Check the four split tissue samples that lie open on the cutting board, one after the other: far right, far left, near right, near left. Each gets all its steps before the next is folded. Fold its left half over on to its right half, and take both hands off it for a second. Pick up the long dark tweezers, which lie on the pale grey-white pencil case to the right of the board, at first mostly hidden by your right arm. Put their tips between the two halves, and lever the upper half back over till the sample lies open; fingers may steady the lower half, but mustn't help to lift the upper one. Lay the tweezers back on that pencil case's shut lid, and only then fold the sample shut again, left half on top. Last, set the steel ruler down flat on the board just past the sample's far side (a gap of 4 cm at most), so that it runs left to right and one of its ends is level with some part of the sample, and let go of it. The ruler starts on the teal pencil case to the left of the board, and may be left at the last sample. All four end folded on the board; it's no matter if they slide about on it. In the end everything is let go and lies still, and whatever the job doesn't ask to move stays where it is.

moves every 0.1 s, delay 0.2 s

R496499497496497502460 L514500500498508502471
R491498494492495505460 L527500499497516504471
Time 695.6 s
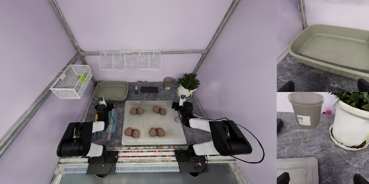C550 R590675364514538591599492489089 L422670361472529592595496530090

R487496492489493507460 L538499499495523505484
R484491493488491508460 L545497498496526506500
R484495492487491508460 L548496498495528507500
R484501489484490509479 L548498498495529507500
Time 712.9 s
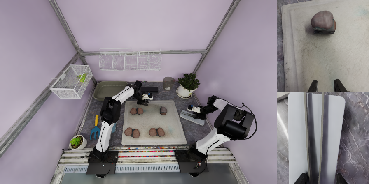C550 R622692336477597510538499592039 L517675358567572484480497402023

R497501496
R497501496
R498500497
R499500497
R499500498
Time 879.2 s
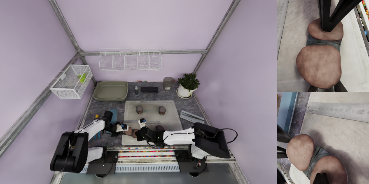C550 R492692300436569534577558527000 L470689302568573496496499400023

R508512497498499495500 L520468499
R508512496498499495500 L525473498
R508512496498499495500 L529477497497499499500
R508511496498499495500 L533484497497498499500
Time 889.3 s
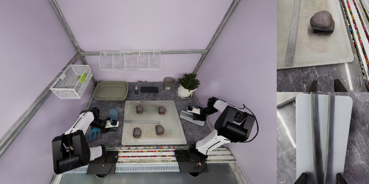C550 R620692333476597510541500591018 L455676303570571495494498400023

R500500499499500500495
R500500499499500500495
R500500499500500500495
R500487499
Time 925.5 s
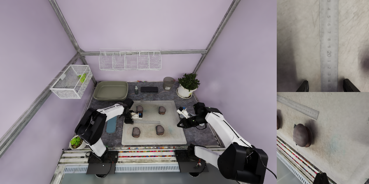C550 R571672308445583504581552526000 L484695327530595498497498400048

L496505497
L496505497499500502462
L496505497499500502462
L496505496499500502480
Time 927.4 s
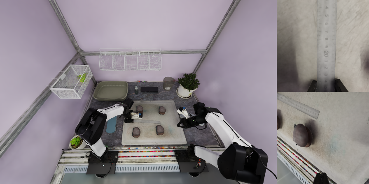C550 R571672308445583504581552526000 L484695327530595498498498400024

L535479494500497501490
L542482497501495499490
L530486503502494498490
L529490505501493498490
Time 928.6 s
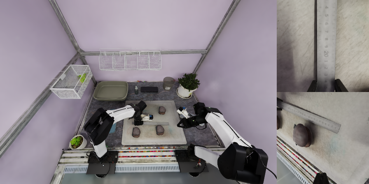C550 R571672308445583504581552526000 L503693321525597497503496400025

L518491508503497497490
L518491508502498497490
L517491508502498497490
L514491508502498497490
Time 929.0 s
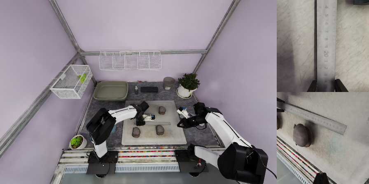C550 R571672308445583504581552526000 L507693321525597498505496400025

L511490508502499497490
L509490508503499497490
L509490508503499497490
L509491508503499497490
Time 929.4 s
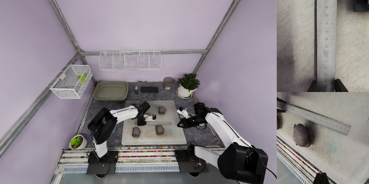C550 R571672308445583504581552526000 L508693321525597498506496400025

L509491508503499497490
L508491507502500497490
L507493505501500497490
L504496502
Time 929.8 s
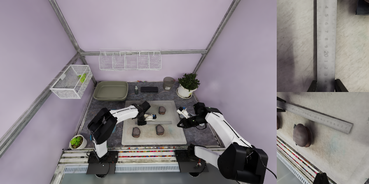C550 R571672308445583504581552526000 L509691322526597499506498400025

hold
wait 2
L501507497
L501513494
L501517494
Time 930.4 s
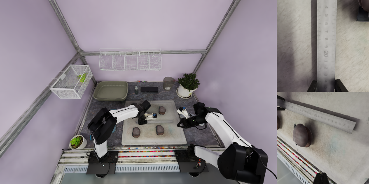C550 R571672308445583504581552526000 L510691323527596500506498400025

L498520493
L498516495
L498512496
L498508496500500500515
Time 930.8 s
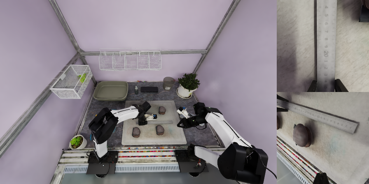C550 R571672308445583504581552526000 L511694322528596500506499400025

L497507495499500500515
L496507495499500501512
L496506494
L495507494
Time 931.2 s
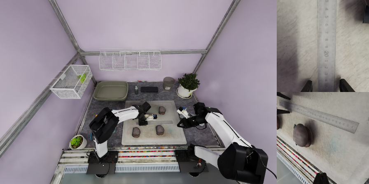C550 R571672308445583504581552526000 L511695323530596501506500400038

L495506494
L497493496
L497482497
L492464497499500501522
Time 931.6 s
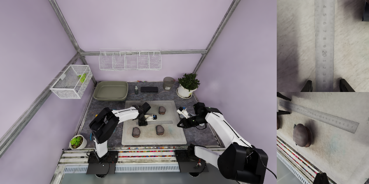C550 R571672308445583504581552526000 L511695322529596501506499400038

L488447499500500500522
L478437501501500499512
L468438502
L463456500
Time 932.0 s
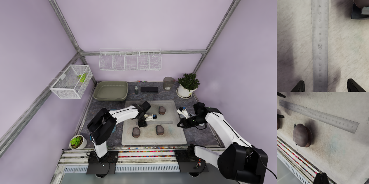C550 R571672308445583504581552526000 L509686321528596500506498400060

L467472498
L476482496499503502500
L482485496
L485485498
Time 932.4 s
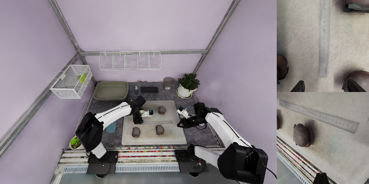C550 R571672308445583504581552526000 L500676322528596500508497400060

L486484499
L487485500
L488486500
L488487499
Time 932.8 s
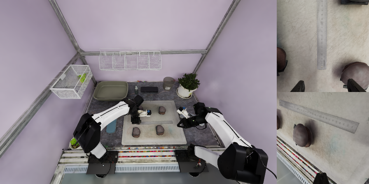C550 R571672308445583504581552526000 L497674321527596499507497400060

L490488499
L492490499
L494491499
L495492499
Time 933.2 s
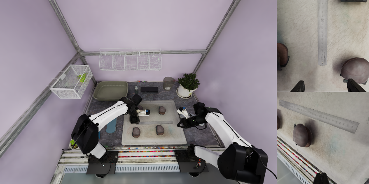C550 R571672308445583504581552526000 L495673322527596499507497400060

L495492499
L495492499
L496493500
L498495500
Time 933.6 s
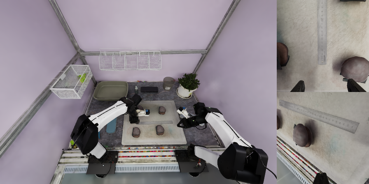C550 R571672308445583504581552526000 L494672322528596499506497400060

hold
hold
hold
hold
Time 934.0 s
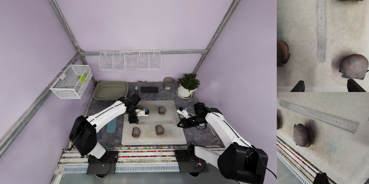C550 R571672308445583504581552526000 L493671321528596499506497400060

L501499501
hold
hold
hold
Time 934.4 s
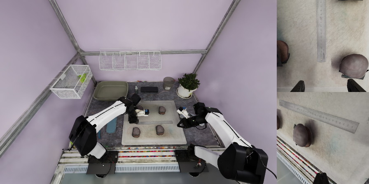C550 R571672308445583504581552526000 L493671321528596499506497400060

hold
hold
hold
hold
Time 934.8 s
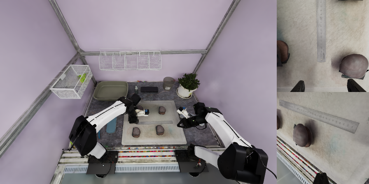C550 R571672308445583504581552526000 L493671321528596499506497400060

hold
hold
hold
hold
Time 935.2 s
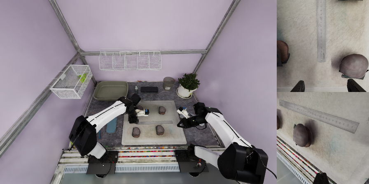C550 R571672308445583504581552526000 L493671321528596499506497400060

done
